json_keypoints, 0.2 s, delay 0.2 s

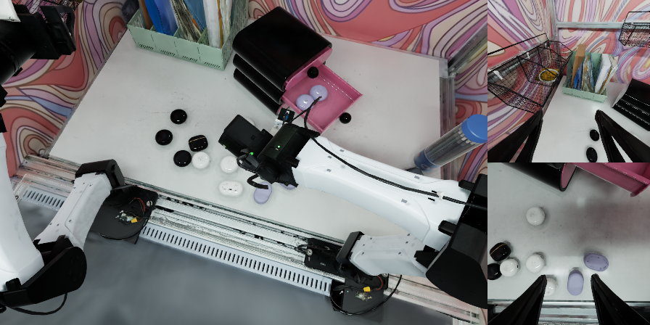R 164 -57 115, 44 5 -90, -6 -99 -8, 60. L 198 362 387, 93 23 -27, 24 -97 0, 71. Camera -96 -66 696, 38 10 -92, 28 -96 0
{"right": {"points": [111.2, -62.6, 222.3, 166.0, -16.9, 117.9, 161.3, -96.3, 111.2]}, "left": {"points": [86.1, 334.3, 419.6, 209.2, 317.9, 387.0, 187.0, 406.6, 386.7]}}

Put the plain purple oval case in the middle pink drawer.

{"right": {"points": [80.0, -57.0, 202.7, 133.3, -23.2, 93.2, 122.8, -101.9, 92.6]}, "left": {"points": [85.9, 334.2, 419.7, 209.0, 317.7, 386.9, 186.7, 406.6, 386.6]}}
